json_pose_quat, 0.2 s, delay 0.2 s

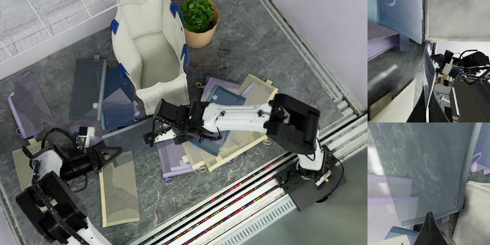R 328 3 18, 26 24 -94, 96 -15 22, 0. L 346 186 48, -8 -97 -24, 0 -25 97, 3. Camera 102 87 1010, 22 -13 -97, -51 -86 0
{"right": {"position": [0.328, 0.003, 0.018], "rotation": [0.006, -0.737, -0.652, -0.179], "gripper": 0.000}, "left": {"position": [0.346, 0.186, 0.048], "rotation": [0.614, 0.789, -0.027, -0.031], "gripper": 0.003}}

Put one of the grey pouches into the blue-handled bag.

{"right": {"position": [0.321, -0.004, 0.015], "rotation": [0.005, -0.740, -0.655, -0.151]}, "left": {"position": [0.348, 0.187, 0.049], "rotation": [0.614, 0.788, -0.031, -0.030], "gripper": 0.000}}
